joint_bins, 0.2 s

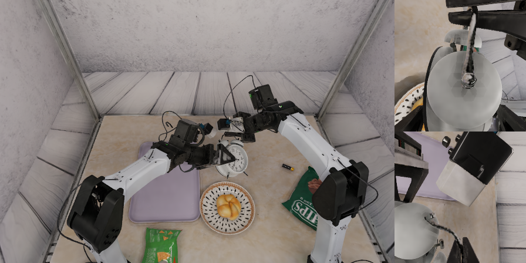R joints 22 112 111 -56 -28 -75, 421 -50 239, 28 63 -73, 90 10 43, 5. L joints -32 98 75 -18 41 -34, 328 -26 206, 13 -85 -50, -36 -52 78, 88. Camera -135 66 879, 66 -1 -75, -1 -100 0

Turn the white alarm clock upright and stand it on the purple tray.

128 128 128 128 128 128 0 129 128 129 126 129 129 255
